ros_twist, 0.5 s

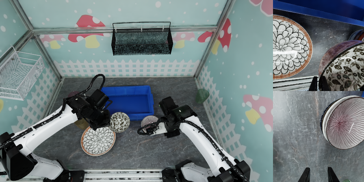R 196 -227 163, 19 5 -98, 95 25 19, 29. L 221 80 186, 12 -31 -94, 18 -93 33, 4. Camera -127 -69 884, 64 0 -77, -1 -100 0

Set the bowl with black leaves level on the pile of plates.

right_twist: {linear: {x: 0.001, y: 0.036, z: 0.001}, angular: {x: 0.00, y: 0.00, z: 0.09}}
right_gripper: {position: 0.028}
left_twist: {linear: {x: -0.019, y: 0.106, z: -0.024}, angular: {x: 0.07, y: 0.04, z: 0.01}}
left_gripper: {position: 0.000}
